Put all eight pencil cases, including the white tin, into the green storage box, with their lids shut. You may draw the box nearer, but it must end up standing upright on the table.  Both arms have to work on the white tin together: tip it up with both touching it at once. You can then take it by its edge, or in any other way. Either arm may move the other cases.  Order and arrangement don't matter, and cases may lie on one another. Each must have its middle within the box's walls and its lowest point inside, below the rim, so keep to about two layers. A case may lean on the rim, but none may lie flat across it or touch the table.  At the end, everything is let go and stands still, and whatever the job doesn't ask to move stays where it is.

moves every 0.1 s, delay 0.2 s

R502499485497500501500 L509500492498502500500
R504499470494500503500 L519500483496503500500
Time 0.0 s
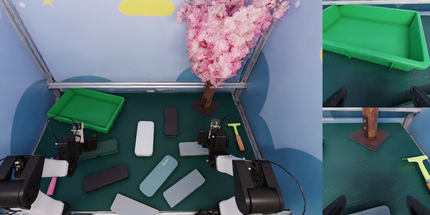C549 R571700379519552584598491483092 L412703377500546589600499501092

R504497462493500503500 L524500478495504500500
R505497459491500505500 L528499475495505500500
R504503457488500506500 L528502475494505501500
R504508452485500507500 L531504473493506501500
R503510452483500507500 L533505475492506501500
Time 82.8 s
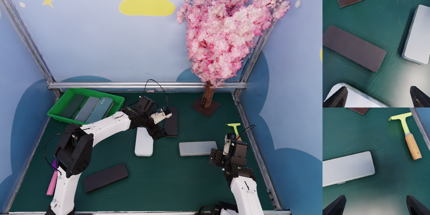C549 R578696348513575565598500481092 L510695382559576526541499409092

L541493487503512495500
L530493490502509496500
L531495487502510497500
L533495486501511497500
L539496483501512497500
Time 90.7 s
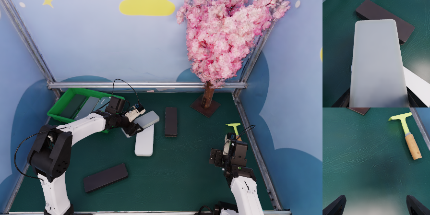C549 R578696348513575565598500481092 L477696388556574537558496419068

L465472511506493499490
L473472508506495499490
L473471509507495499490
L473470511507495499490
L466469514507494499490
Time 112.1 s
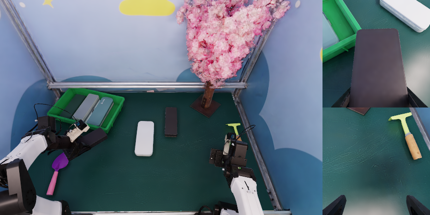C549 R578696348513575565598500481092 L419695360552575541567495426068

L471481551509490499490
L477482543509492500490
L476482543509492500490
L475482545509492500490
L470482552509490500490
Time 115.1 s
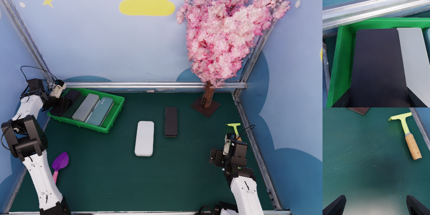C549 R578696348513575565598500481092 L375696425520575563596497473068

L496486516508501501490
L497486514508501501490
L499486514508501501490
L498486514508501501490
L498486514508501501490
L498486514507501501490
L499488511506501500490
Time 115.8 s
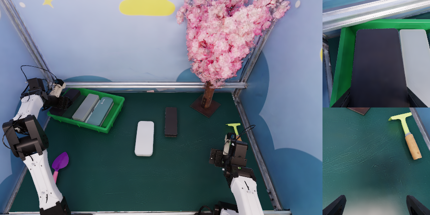C549 R578696348513575565598500481092 L374696427519575564596498474068

L501493507504501500490
L502499502
L502501500
L502502499
L502503498
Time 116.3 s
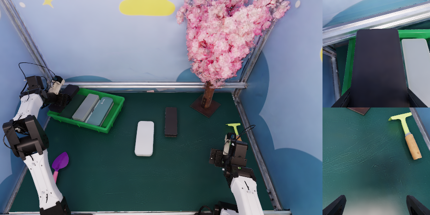C549 R578696348513575565598500481092 L373692431518571568596501473068

L501503498
L500503498
L500503498
L501503498
L501503498
L501503498
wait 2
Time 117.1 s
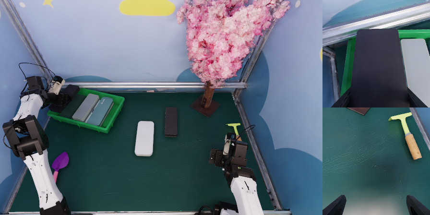C549 R578696348513575565598500481092 L373692431519571568596501473068

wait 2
L504506511502501500490
L508514522504501500490
L509528523504501500490
L509536520503501500490
L506526514
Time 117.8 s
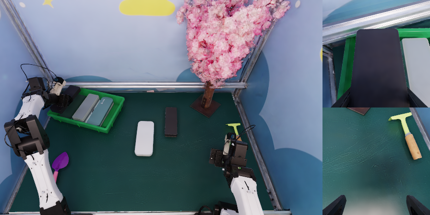C549 R578696348513575565598500481092 L374696432519571568596500473068

L497526508
L492529504502499501490
L493523502
L496516501
L496507501
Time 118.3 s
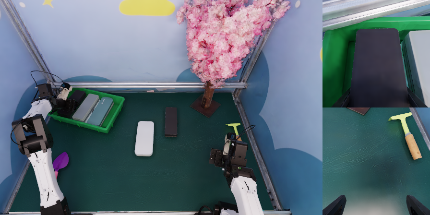C549 R578696348513575565598500481092 L376709435521570568596499471068

L496507499
L496507498
L496507498
L496507498
L497507498
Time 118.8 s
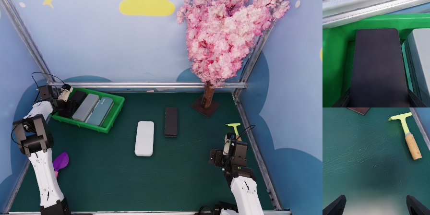C549 R578696348513575565598500481092 L376710436520569569596501471068

L497507498498499500514
L497507498498499500513
L497506498499499500509
L498503499
L500488491498500500500
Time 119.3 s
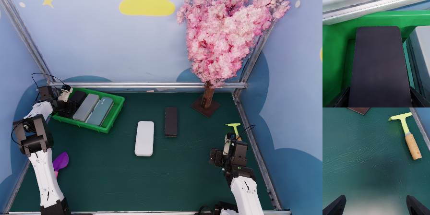C549 R578696348513575565598500481092 L375711436520569569596500472080

L499475483497500499500
L494453475497499500500
L488428472500498501500
L489426483504499502500
L512419488508499504500
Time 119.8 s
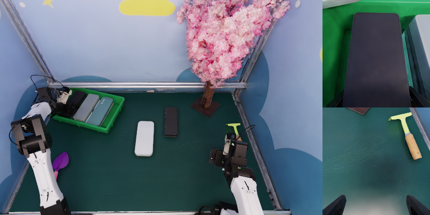C549 R578696348513575565598500481092 L375712430522573565596495473080

L536424490509499504500
L550439488507498503513
L554444494509497503513
L547451497510496502507
L540460497510494502500
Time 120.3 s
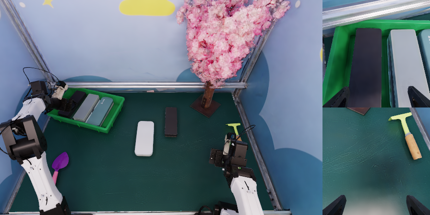C549 R578696348513575565598500481092 L381694423519573566597498475089

L539465497509494501500
L539466497509494501500
L528464501510495501500
L530464501510495501500
L532465500510495501500
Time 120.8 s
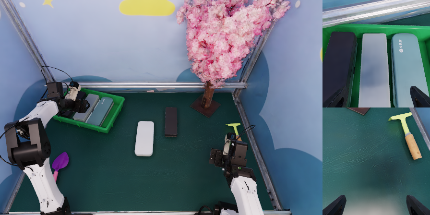C549 R578696348513575565598500481092 L400691419517572567597498477092

L539468497509494501500
L532467500509496501500
L533467500509496500500
L533468499510495500500
L537471496509494500500
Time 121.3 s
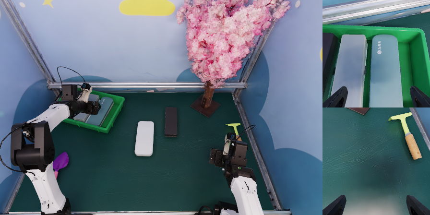C549 R578696348513575565598500481092 L414691416516572568598499479092

L530469498509495500500
L532468500510495499500
L533469499510494499500
L537471496509494499500
L531470498509495499500
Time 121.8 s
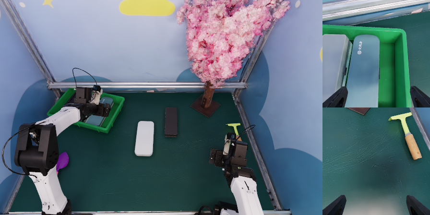C549 R578696348513575565598500481092 L427692413513572568598499482092

L531472498508495499500
L531474498507494499500
L536477497506494499500
L531478498506495499500
L533479499506495499500
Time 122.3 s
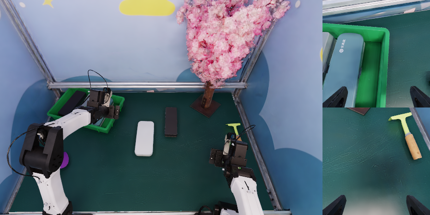C549 R578696348513575565598500481092 L440693411511572569599500484092

L534481501507494499500
L539483503508494499500
L533484504507495498500
L534485503507495498500
L535483502506494498500
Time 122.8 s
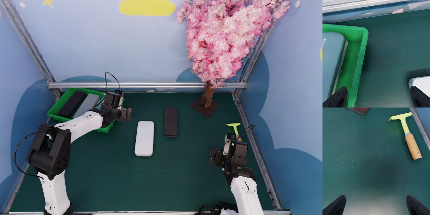C549 R578696348513575565598500481092 L455694407510571570599501486092

L540482501507494499500
L533482501506495499500
L532487498505495499500
L532489497504494499500
L537490497504494499500
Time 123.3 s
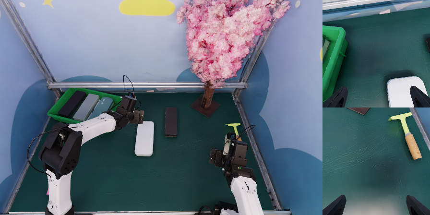C549 R578696348513575565598500481092 L470695405509570571599501487092

L531488497504495499500
L533489496504495500500
L533490496504494500500
L538491496505494500500
L529491496504495500500
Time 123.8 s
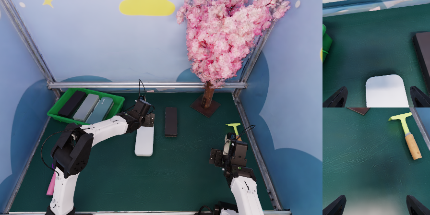C549 R578696348513575565598500481092 L483697403507570571599501489092

L530491493504495500500
L532490494504494500500
L536490495505494500500
L528490495504495501500
L525491495504496500500
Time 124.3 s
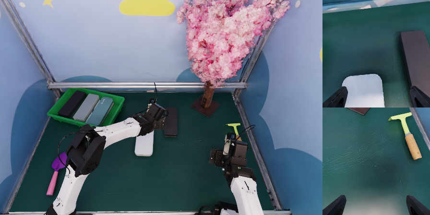C549 R578696348513575565598500481092 L496700400505569572600502492092

L520490498504496499500
L519489502505496498500
L518489502505497498500
L517488501504497499500
L516487499504498499500
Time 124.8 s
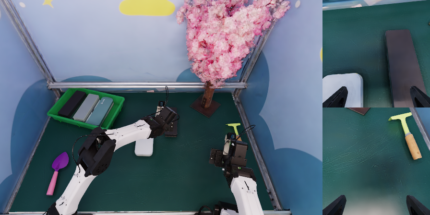C549 R578696348513575565598500481092 L506702399504568573600502493092

L515486499504498499500
L512486499504498499500
L512487500504498499500
L512487500504498499500
L510487500504498499500
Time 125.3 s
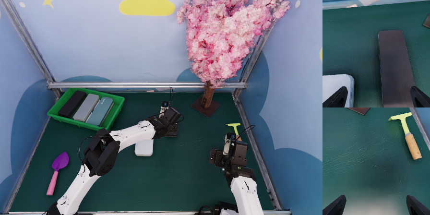C549 R578696348513575565598500481092 L511703399505568573600501493092

L508486499504498499500
L505486500504498499500
L505486500504498499500
L505486500504498500500
L505486500504498500500
L504487500504499499500
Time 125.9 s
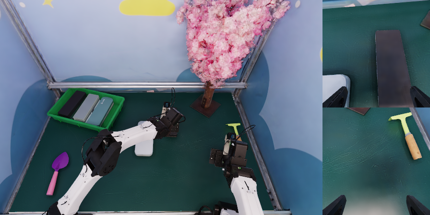C549 R578696348513575565598500481092 L513703399505568574600500493092

L502492500
L499496500
L499496501
L499496501
L500497500
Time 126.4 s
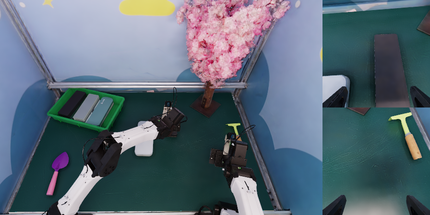C549 R578696348513575565598500481092 L514701399504565576600501494092

L499497500
L500497499
L500496500
L500494500
L500494500
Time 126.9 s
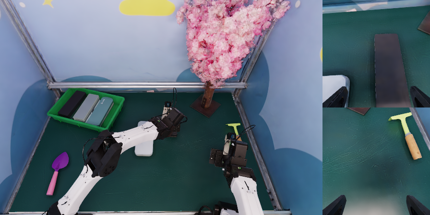C549 R578696348513575565598500481092 L514701399504565576600501494092

L501495500
L501494500
L501494500
L501494500
L501495500
L501497500
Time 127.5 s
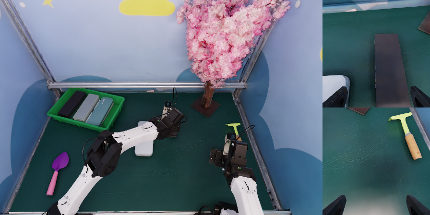C549 R578696348513575565598500481092 L514701399504565576600501494092

hold
hold
hold
L511511500500499500500
L522521501
L532532502
